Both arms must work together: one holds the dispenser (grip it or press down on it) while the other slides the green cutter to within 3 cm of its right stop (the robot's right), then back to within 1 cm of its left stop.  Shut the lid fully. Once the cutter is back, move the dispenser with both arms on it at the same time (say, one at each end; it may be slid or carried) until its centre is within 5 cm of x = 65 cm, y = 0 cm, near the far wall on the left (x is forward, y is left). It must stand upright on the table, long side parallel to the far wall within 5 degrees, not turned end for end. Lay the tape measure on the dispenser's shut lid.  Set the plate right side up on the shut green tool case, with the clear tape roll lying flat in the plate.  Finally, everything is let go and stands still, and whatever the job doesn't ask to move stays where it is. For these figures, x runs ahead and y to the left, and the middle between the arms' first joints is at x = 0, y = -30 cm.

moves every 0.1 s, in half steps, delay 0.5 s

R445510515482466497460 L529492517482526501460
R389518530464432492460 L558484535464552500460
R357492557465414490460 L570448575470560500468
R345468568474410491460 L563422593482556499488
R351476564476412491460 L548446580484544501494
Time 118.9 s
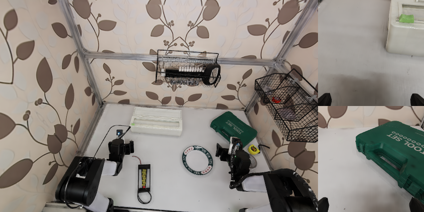C546 R601700364509534594599504489093 L449707372495551586600501505093

R357496557472414491476 L535474564484536501500
R361510553472414491494 L520490543488524501500
R362510551474416491500 L510492534494514502500
R368512549478420493500 L503492520498506502500
R374512544478424495500 L499490516
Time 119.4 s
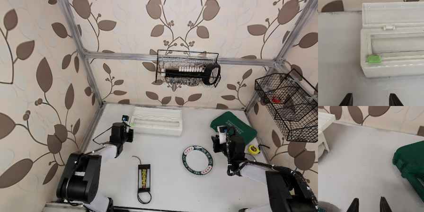C546 R580692379473543586595499531006 L459693389518557580598500478042

R394516537482436495500 L499492510
R409516531484446497500 L499492510
R431516518486460497500 L499492510
R447514515490470499500 L499492510
R462510508492480498500 L499492510
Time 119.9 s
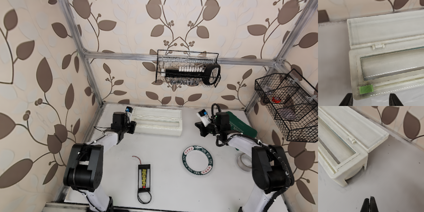C546 R555690398440553560570499571000 L461691395524560576595499470042

R472506507496486500500 L498494508
R480506499496492500500 L498496504
R484508493494492502500
R486510491494494502500
R486508491494494502500
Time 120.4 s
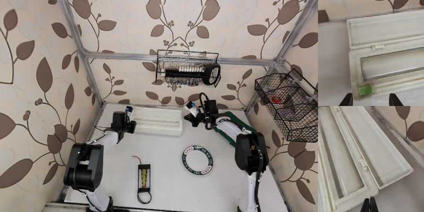C546 R542690408429555544553499585000 L461691396525560576595499470042

R486508493494494502500
R486508493494494502500
R488508493496494502500
R492504492
R496502496
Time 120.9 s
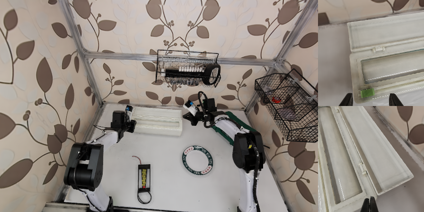C546 R542689409429556543552499586000 L461690396525560576595500469042

hold
hold
hold
hold
hold
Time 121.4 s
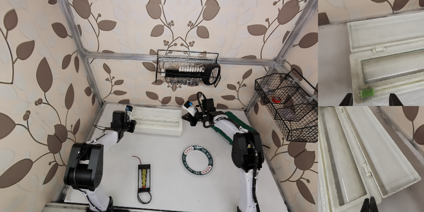C546 R540690408427556540549501587000 L461690396525560576595500469042

R495514510504502500500 L499514516506500500500
R487528517508502500500 L500528534510500499500
R485544515506502500500 L500540532508500500500
R484554509 L501540520504500500500
R492552502500504498500 L501518510506498500500
R498546500498504498500 L498506504504496500500
R504530502498506498500 L512504499504492500500
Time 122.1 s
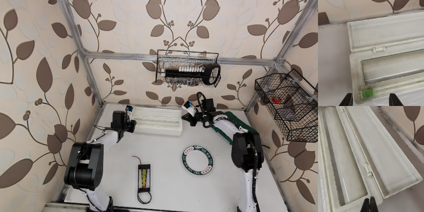C546 R539692409427555540549501587000 L461693398525560576595500469042

R506520502498506498500 L526508497500488500500
R506516500498506498500 L564510493500486500487
R506514500498506498500 L599512487500488498487
R506516500496506498500 L623512484500490500493
R506514500496506498500 L635514479498492498500
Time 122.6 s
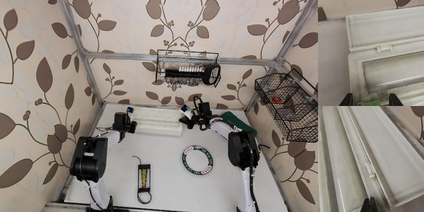C546 R536699409426555539547500588000 L461698401524560576595500470042

R506514500496506498500 L637514477496492498500
R506514500 L637516477494492498500
R506514498 L635518475492492500500
R506514496 L635518475492494502500
R506514496496502496500 L633518473494496502500
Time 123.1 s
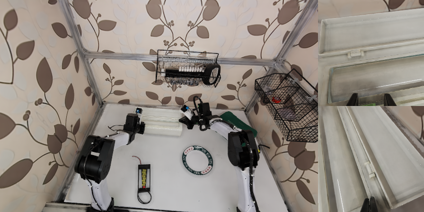C546 R536699409426555539547500588000 L479698399521559578596502473030

R504514494496502496500 L629518473494496502500
R504512494496502496500 L615516474494498500500
R504512494494500496500 L601514475494498500500
R504512494494502496500 L577510478496500500500
R504510496 L563508481
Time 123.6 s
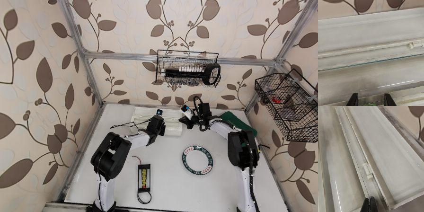C546 R536699410426554541548500588000 L509698397521559578596502472030

R504510496 L545506484498502500500
R504510496 L533502486
R504510496 L519504487
R504510496 L513504489
R504510496 L511504489
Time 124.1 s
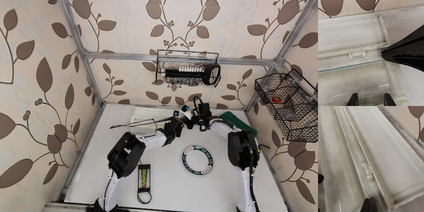C546 R536699410426553541548499588000 L529698395523560577595501470030

R504510496 L511506489
R504510496 L511504489
R504510496 L511504489
R504508496 L509504490
R504510496 L506506494
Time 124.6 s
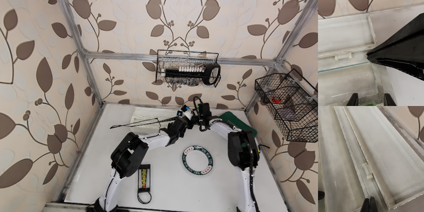C546 R536699410427554541549499587000 L532698394524560576595501469030

R504510496 L500504496
R502508496 L498504498
R502508496 L496504500
R502508496 L496504500
R504508496 L496504500
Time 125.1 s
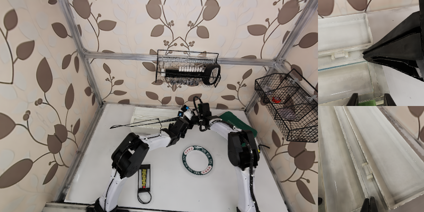C546 R536699409427554541549499587000 L534698393524560576595501469030

R502510496 L496504500
R502508496 L496502500
R502508496
R502510496
R502508496
R502508496
R502504498 L482496505504504498500
R500500498 L468490508506510496500
L436488509506512496500
R500498500 L403484513504510498500
L369486515502508500500
L355486515502506502500
L347488516502506504500
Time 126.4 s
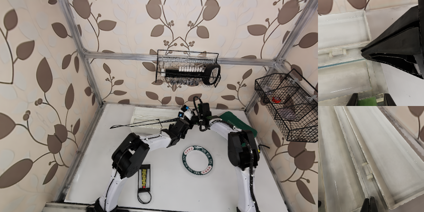C546 R536699409427555541549500587000 L534699393526559577595500468029

L349490516502506504500
L348492514502506504500
L348494512502506504500
L348496510502504506500
L348498508500504506500
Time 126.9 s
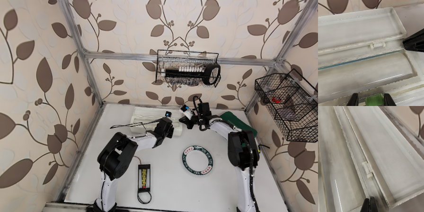C546 R536699409428556541549500587000 L511699395530559575593498464029

L354500505500502506500
L358500503500500504500
L386500500498496504500
L414502496496494504500
R498502498500498502500 L453498488494494504500
